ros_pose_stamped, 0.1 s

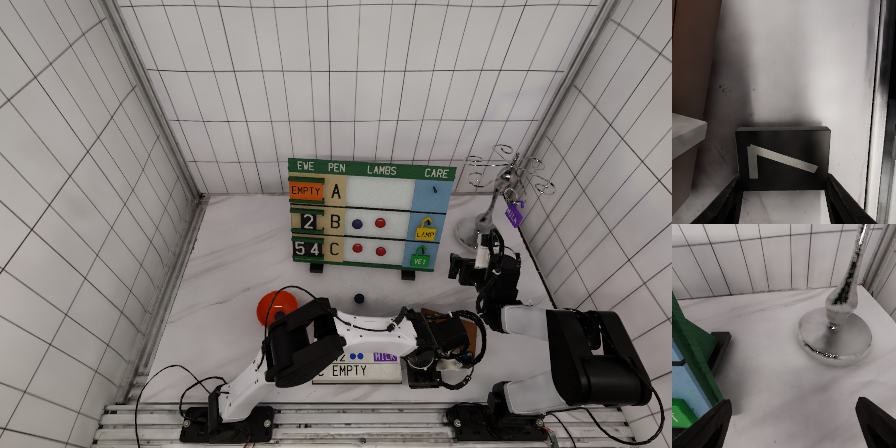R 385 -317 111, 91 -4 -41, -6 -100 -4, 94. L 112 -154 17, -2 -24 -97, -100 4 1, 59. Camera -142 57 885, 65 0 -76, 0 -100 -1
right_pose: {position: {x: 0.3854, y: -0.3170, z: 0.1107}, orientation: {x: 0.839, y: -0.034, z: 0.543, w: 0.000}}
right_gripper: {position: 0.0938}
left_pose: {position: {x: 0.1119, y: -0.1542, z: 0.0173}, orientation: {x: 0.690, y: -0.714, z: 0.082, w: 0.090}}
left_gripper: {position: 0.0589}

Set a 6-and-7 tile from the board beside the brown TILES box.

right_pose: {position: {x: 0.3855, y: -0.3170, z: 0.1108}, orientation: {x: 0.839, y: -0.033, z: 0.543, w: 0.000}}
left_pose: {position: {x: 0.1123, y: -0.1562, z: 0.0189}, orientation: {x: 0.687, y: -0.716, z: 0.084, w: 0.092}}
left_gripper: {position: 0.0482}
